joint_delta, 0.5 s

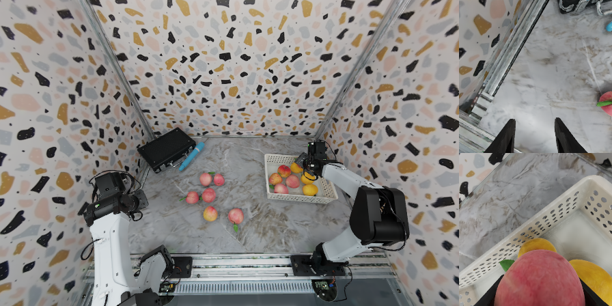R joints -2 97 63 -18 11 39, 436 -352 116, 61 -22 -76, -61 -75 -27, 66. L joints 30 55 53 -59 0 0, 199 421 175, 42 24 -87, 50 -86 1, 40. Camera -57 65 790, 64 -2 -77, -1 -100 2

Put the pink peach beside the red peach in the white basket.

R406565456658436437478 L500500500500500500501
